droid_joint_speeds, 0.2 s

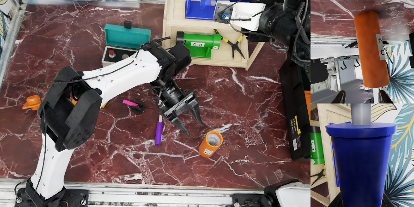R joints 18 79 90 -39 1 -76, 398 -179 363, 83 25 -50, 53 -10 84, 39. L joints -44 124 98 -66 58 -77, 192 -82 126, -63 -59 -51, 61 -78 15, 42. Camera -49 19 822, 41 0 -91, 2 -100 1

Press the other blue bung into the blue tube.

[0.08, 0.54, 0.68, -0.29, 0.31, 0.05, 1.00, -0.10, 0.28, 0.48, -0.03, -0.03, -0.40, 0.54]
